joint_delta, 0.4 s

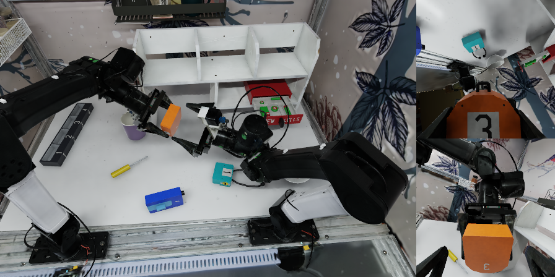R joints 37 68 17 64 -32 -12, 215 -36 265, 35 91 21, 85 -41 34, 95. L joints -32 94 87 -58 47 -97, 248 2 236, -15 -76 -63, 85 -43 31, 70. Camera -227 -69 712, 65 -5 -76, -8 -100 -1

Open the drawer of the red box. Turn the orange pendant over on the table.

R502500501498509502501 L500500500500499500459
